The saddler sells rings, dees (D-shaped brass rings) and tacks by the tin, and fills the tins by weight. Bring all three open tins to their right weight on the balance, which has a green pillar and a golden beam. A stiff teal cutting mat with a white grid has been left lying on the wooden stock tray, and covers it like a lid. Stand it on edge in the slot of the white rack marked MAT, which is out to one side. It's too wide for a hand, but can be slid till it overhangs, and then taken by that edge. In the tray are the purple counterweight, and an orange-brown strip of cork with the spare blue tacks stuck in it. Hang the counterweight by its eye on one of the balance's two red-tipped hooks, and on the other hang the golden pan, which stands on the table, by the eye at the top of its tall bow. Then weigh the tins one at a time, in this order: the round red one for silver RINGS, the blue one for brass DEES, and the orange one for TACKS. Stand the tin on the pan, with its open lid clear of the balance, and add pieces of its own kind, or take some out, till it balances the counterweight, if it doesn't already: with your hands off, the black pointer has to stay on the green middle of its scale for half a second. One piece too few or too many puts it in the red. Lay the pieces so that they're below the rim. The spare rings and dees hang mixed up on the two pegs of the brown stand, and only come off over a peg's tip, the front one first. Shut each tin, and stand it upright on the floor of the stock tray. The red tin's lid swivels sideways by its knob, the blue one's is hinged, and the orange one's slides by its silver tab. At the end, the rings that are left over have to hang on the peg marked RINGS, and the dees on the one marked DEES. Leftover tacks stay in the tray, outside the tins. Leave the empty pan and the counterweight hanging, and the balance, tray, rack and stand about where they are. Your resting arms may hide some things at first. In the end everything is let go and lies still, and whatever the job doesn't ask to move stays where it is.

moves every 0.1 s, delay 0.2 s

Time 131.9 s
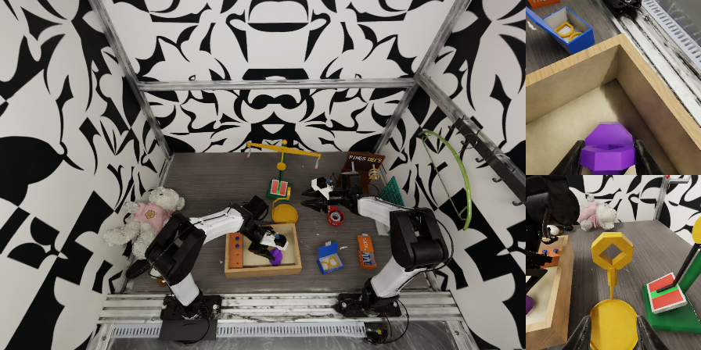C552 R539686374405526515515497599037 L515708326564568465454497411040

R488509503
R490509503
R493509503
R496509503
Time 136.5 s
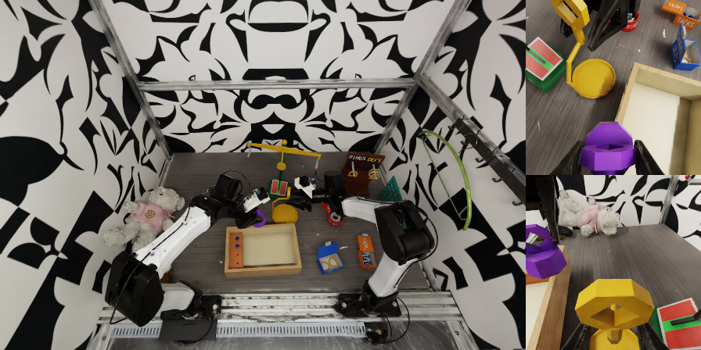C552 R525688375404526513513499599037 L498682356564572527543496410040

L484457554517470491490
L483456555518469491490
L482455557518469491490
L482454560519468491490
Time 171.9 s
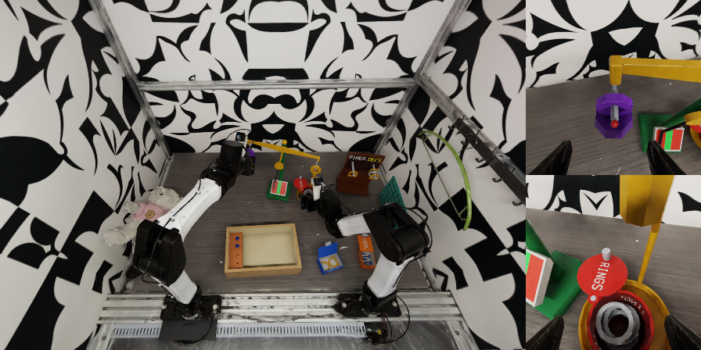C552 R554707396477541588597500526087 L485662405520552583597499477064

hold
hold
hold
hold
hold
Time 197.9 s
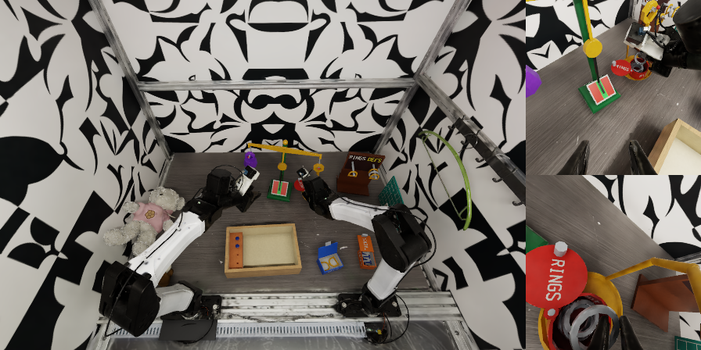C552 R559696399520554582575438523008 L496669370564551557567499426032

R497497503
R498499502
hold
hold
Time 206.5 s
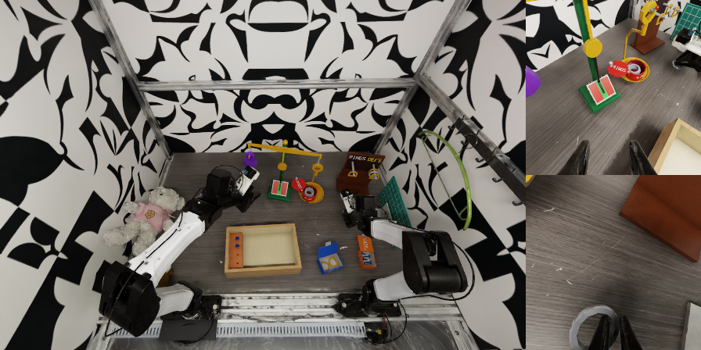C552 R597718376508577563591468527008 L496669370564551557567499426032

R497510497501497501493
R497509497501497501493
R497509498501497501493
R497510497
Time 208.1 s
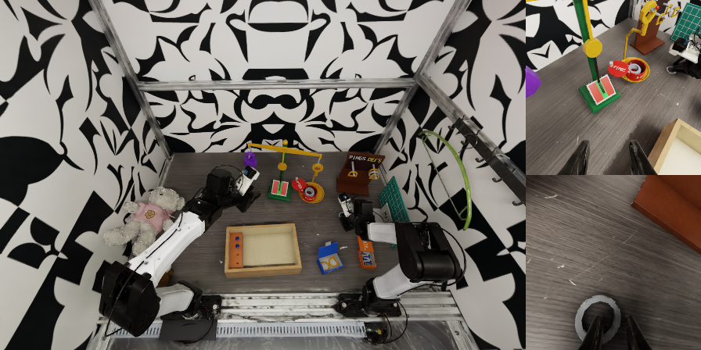C552 R596724376506576565591469528018 L496669370564551557567499426032

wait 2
R500495499
R500490499
R500481498
R500474500
R492473503505497504513
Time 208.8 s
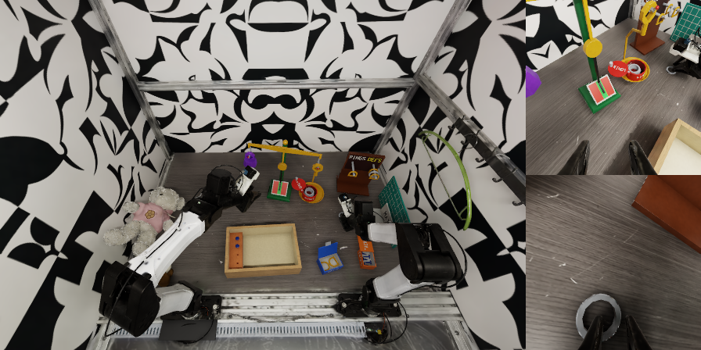C552 R596722374506576564591469529018 L496669370564551557567499426032

R484474506510494508513
R475481506512491512529
R469484505513489514522
R464483508515488516533
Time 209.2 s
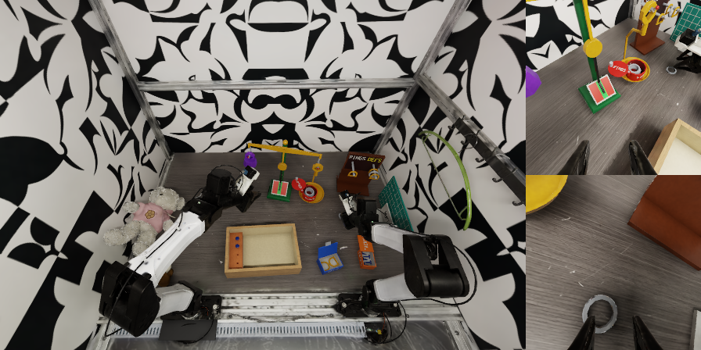C552 R592716375499572569591472531040 L496669370564551557567499426032

R461478511518488517522
R460474513519488518526
R458473514519487518516
R458474514518486518508
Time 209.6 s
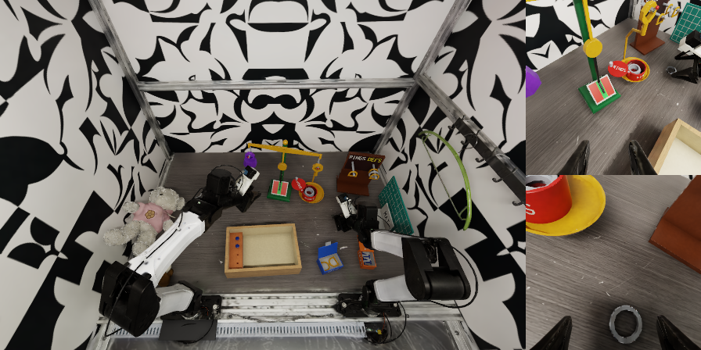C552 R584714375481562576590481538079 L496669370564551557567499426032

R458475512518486518500
R460476513517486518500
R464476514516487516500
R470476514515489514500
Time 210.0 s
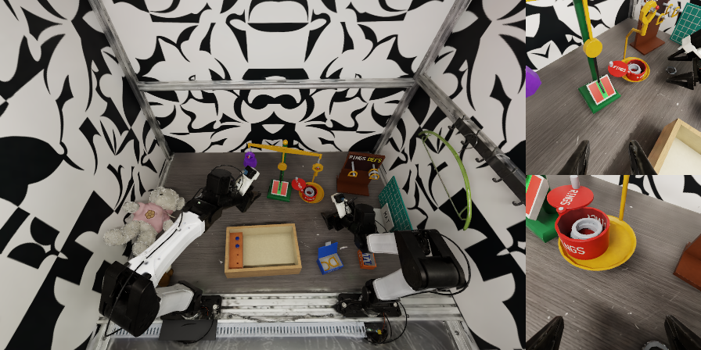C552 R573711377463548580587489547087 L496669370564551557567499426032

R476479514512492510500
R481482515509495507500
R484485516507497505500
R487488516505499503500
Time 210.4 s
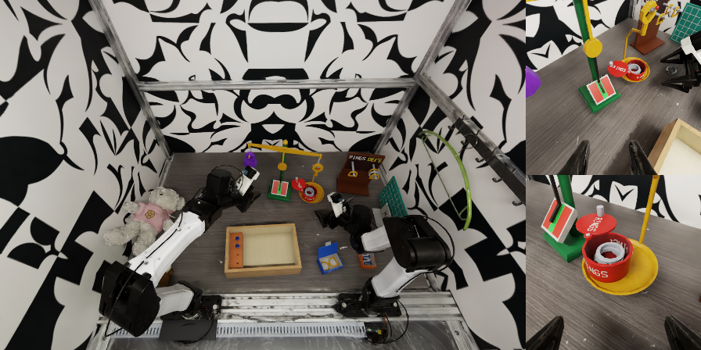C552 R567710380452537580584493554087 L496669370564551557567499426032

R489491515504499503500
R491494514503500502500
R492496514502500502500
R492496512
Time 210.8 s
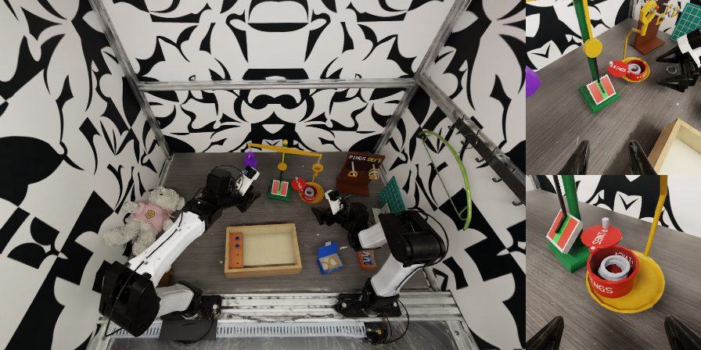C552 R564709383450534580583493555087 L496669370564551557567499426032

R494495510502501501500
R496494508502501501500
R497494507502501501500
R497494508502501501500
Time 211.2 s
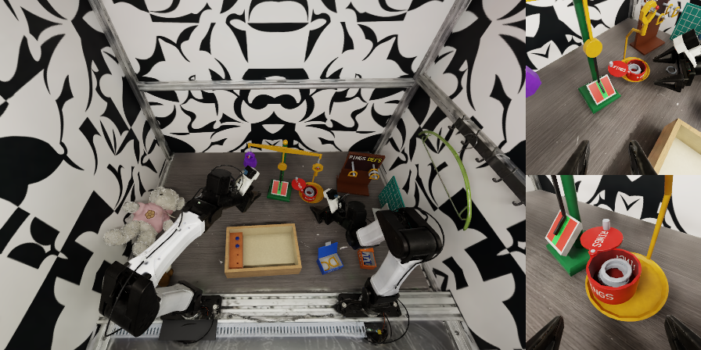C552 R563709384450534579583493556087 L496669370564551557567499426032

R497494508502501501500
R497495506
R498498503
hold
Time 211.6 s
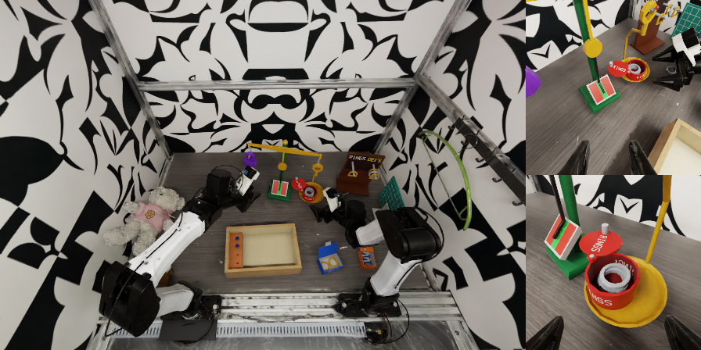C552 R562708386450533580583493555087 L496669370564551557567499426032

hold
hold
hold
hold
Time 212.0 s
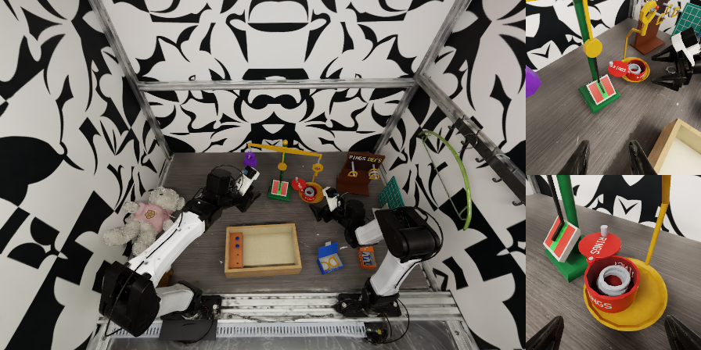C552 R562707386450533580584493555087 L496669370564551557567499426032

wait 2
R496503506
R491506513
R488508518
R488508518
R493504513
R495503511
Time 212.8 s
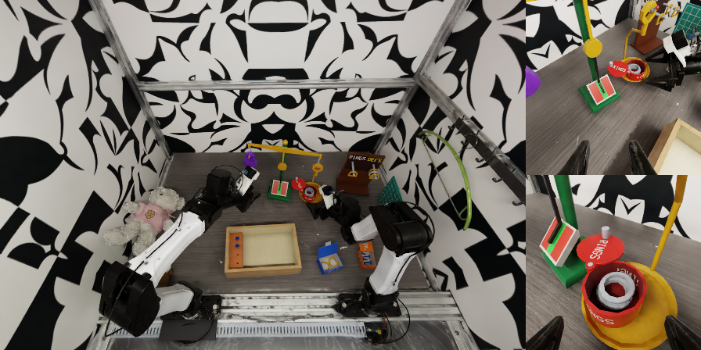C552 R558710391449533580583493556087 L496669370564551557567499426032

R496503510
R495504510
R497504506
R498504505
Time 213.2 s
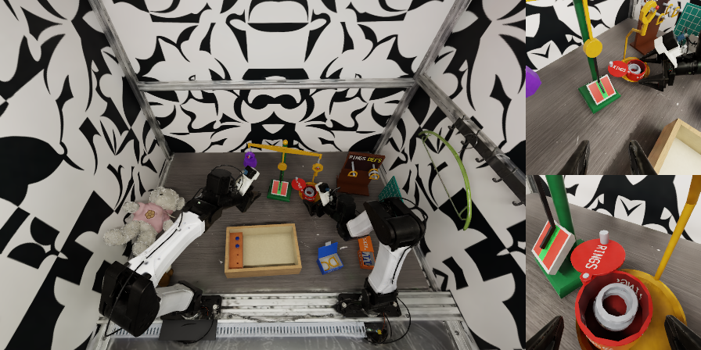C552 R556711395450532580583493555087 L496669370564551557567499426032

R498503506
R497504507
R497503505
R498503503
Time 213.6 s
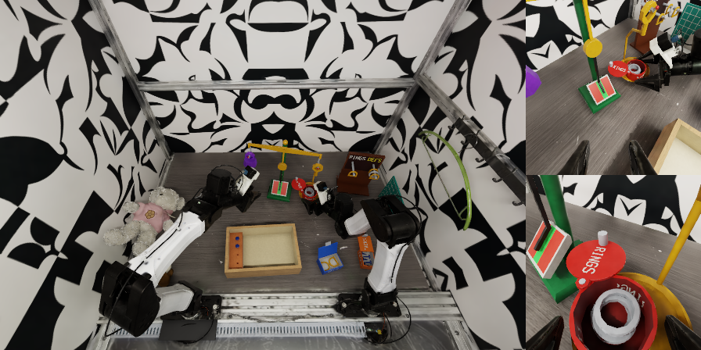C552 R555712397450532580583493555087 L496669370564551557567499426032

R498503503
R499503503
R499502502
R501502500
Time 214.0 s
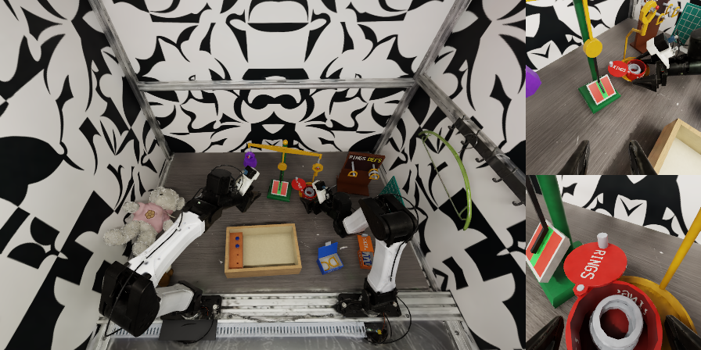C552 R554712398450532580583493555087 L496669370564551557567499426032

R501502499
R500502499
R501502499
R501502499
R500502499
R500502499
R501502499
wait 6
R500501499499501500469
R500501500499501500469
R500501499499500500483
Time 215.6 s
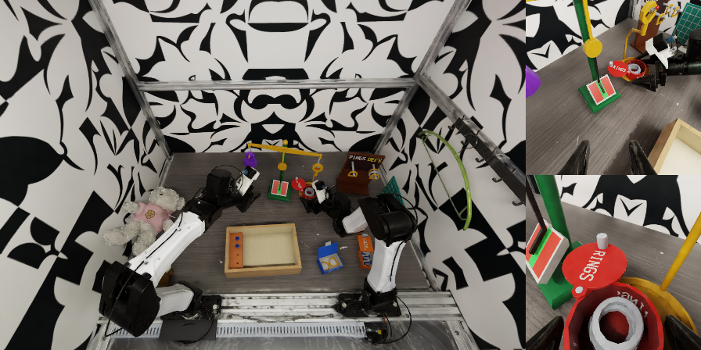C552 R554712398450532580583493555069 L496669370564551557567499426032

R500501499499500500491
R500501499499500500491
R500501499499500500491
hold
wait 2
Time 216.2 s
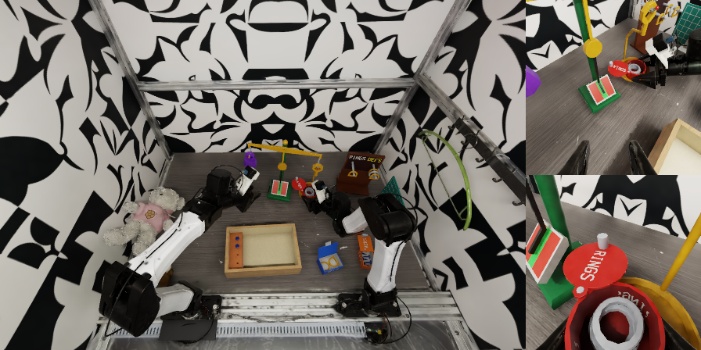C552 R554713398450533580583493555066 L496669370564551557567499426032

hold
hold
hold
hold
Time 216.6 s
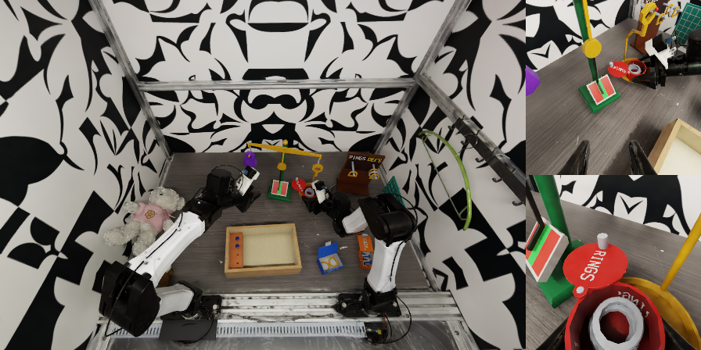C552 R554713398450533580583494555066 L496669370564551557567499426032

hold
R500491500 L506502492503506504500
R500483500 L511504483506512508500
R500475500 L515506476509517512494
R500468501 L516507472510520514494
R500466502503500500490 L515510471510521514492
R500468502 L514512470509521515495
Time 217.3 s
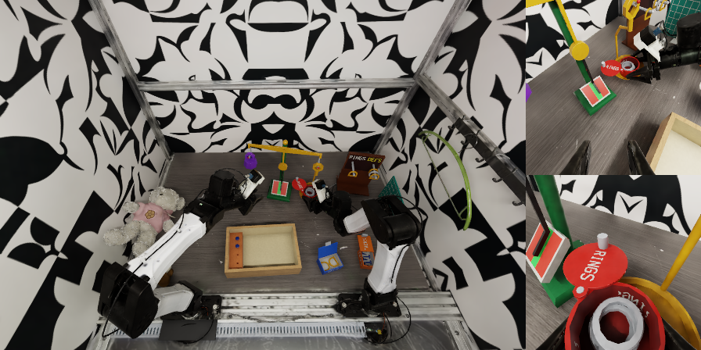C552 R554709397450534580584494555066 L501668365567552553556510418027

R499471504504500501490 L513512469509522515494
R498468507506500501490 L513511468510523515500
R502466503508500502490 L513510469510523514494
R505465498509499502490 L513508469510523514495
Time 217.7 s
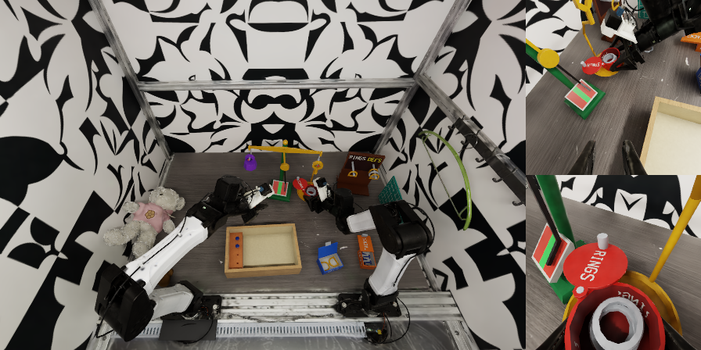C552 R555708395451540578584496554066 L505671357570557544536525410019

R511464489510499502490 L513507469510522514493
R515468481510499502490 L512505471510522513500
R519471477510499502490 L511503474511522513500
R519473477510498501490 L510502476512521513500
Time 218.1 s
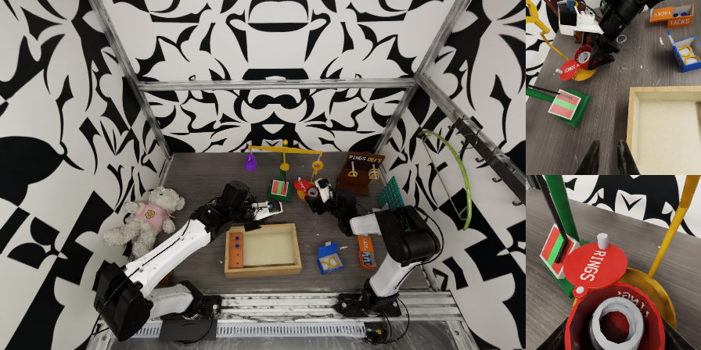C552 R558705390452541578584497554066 L510674347571563532510536407011

R512470476509489502490 L511504477512521513500
R505467474508480502490 L511507477511521514500
R497466472507473502490 L510509479511521514489
R489469467505469501490 L510510480510521515489
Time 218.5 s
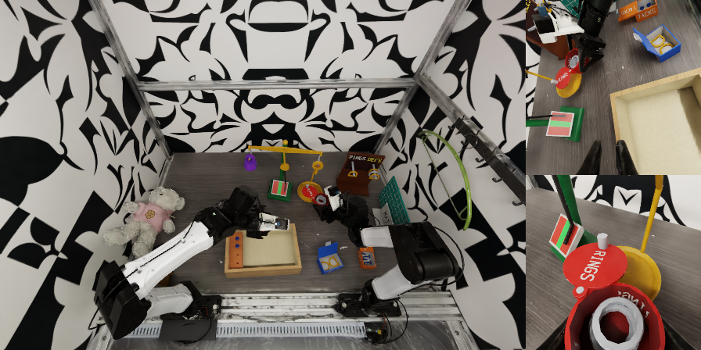C552 R565703380449540576583499556066 L514674339570567524485547413011

R483474462504466501490 L509511480510521515500
R481475462504465502490 L509510480510521515500
R481474463506465503490 L509511480510521515500
R481473462506465503490 L508512480510521515500
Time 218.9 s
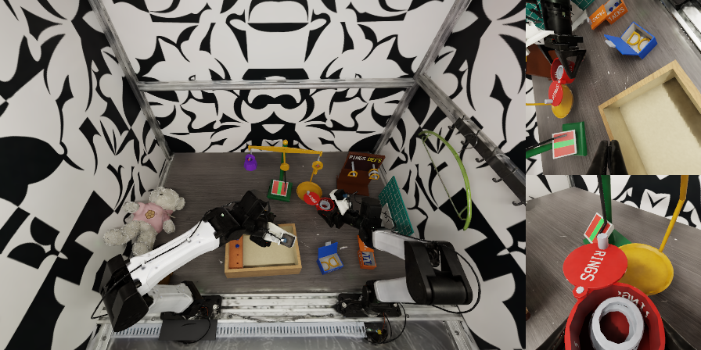C552 R564699370432542560567502574066 L519676333566573517460553425000

R479474459507465504490 L508512480510521515500
R479474457507465505490 L507512481510521515500
R478476455506465507490 L507512482510521515500
R478478453505466508490 L507512483510521515500
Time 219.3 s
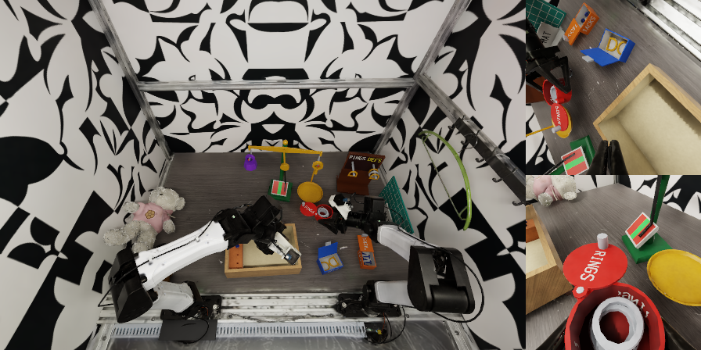C552 R559696360418542537542502591066 L523678326560579511439554442000

R477482452504467509490 L506513486510521515500
R479485452502470509490 L505513489509519515500
R482484460502476510490 L502512493507515512500
R488482474502484510490 L504513496508515513500
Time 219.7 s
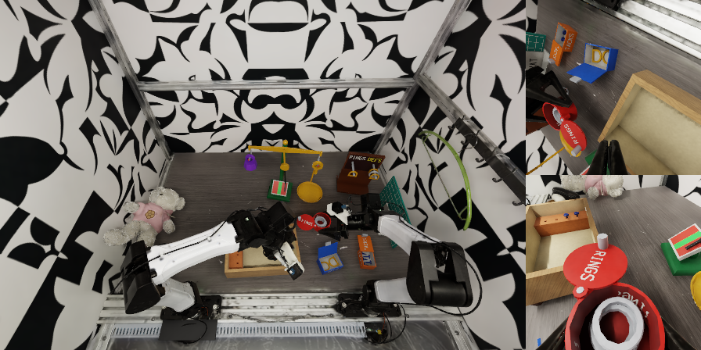C552 R554695348411543512513500599066 L527680321552585508422551463000

R492480486502491510490 L506515499508517514500
R494480494501495510490 L505513500506514512500
R494480498501497510490 L502513504503509509500
R494480499500498510490 L498512505501504506500
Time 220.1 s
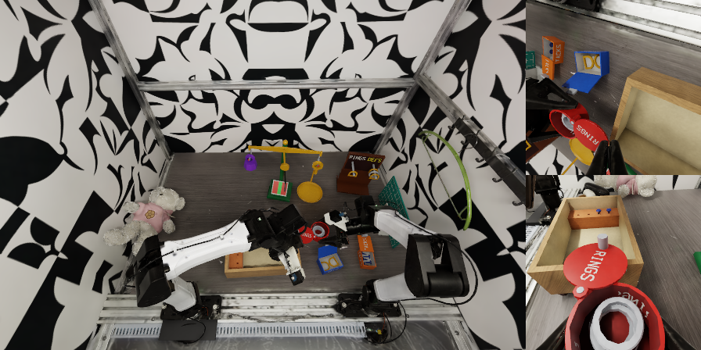C552 R553696342410543501501499600066 L530683321546589507414546479000

R494480500500499511490 L500509507500502504500
R494482500500499510490 L502509507500502504500
R495487500499499508490 L503509509499501503500
R497491500499500506490 L504508509
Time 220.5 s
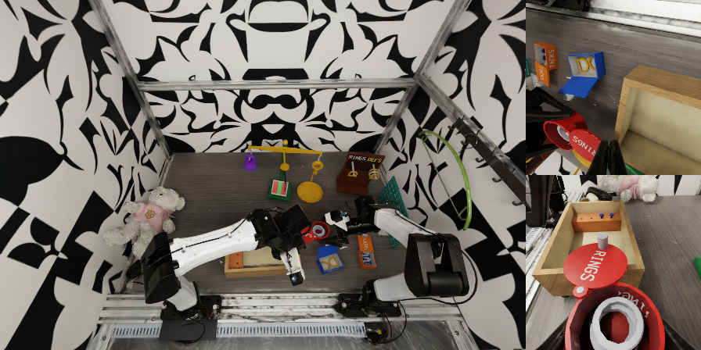C552 R552693342408539500500498600066 L531685322543590507411543484000

R498494500500500504490 L504508509
R499497499 L504506507
L503504504
L502503502
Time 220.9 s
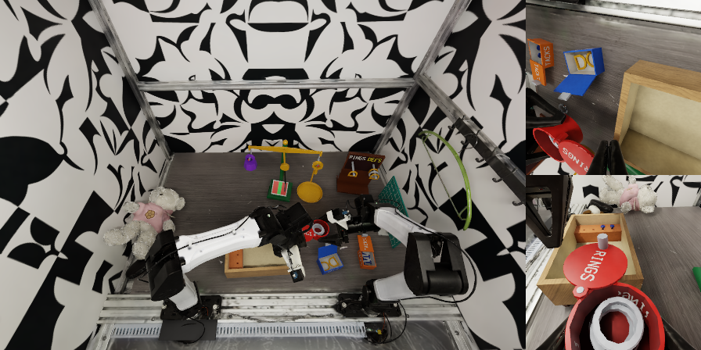C552 R551691342406534500499499600066 L531686324542591507411542484000

L502503501
L502503500
L502503500
L501503500
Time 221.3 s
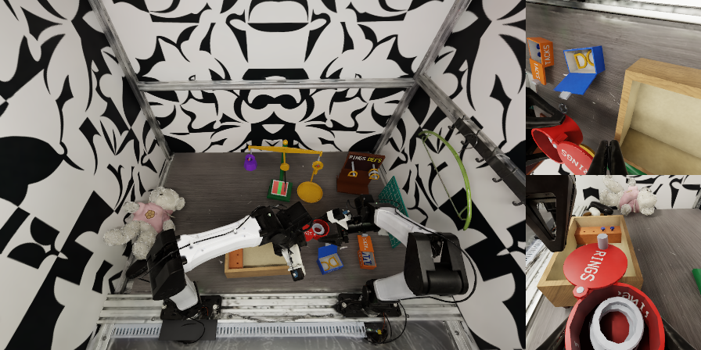C552 R551690342406534500499499600066 L532686325542590507411543484000

L500503499
L499502498
L498501498
L498501498
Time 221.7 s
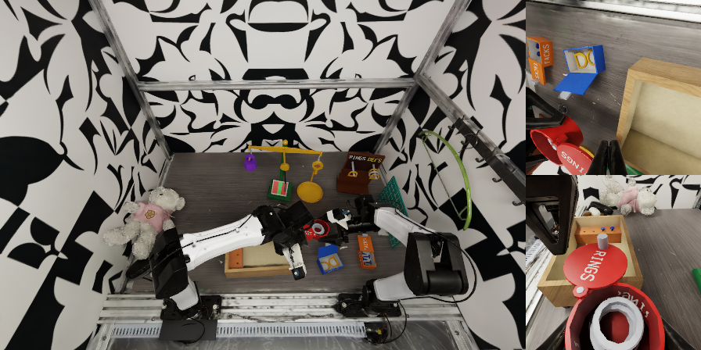C552 R551690342406534500499499600066 L532687325542591507411542484000

L498501498
hold
hold
hold
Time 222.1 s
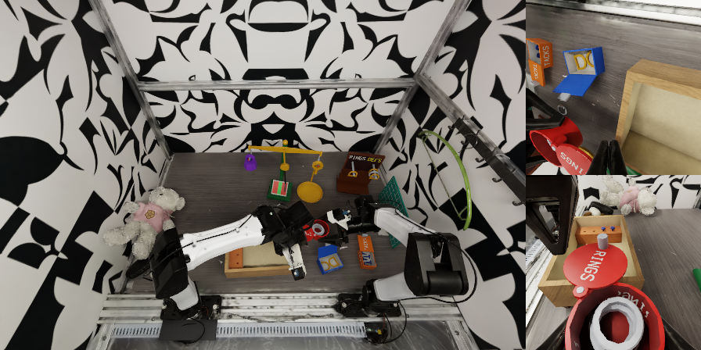C552 R551691342406534500499499600066 L532687325541591506411542484000

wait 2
L503500506
L506501511
L505501518
L502501521500499500500
L499501523
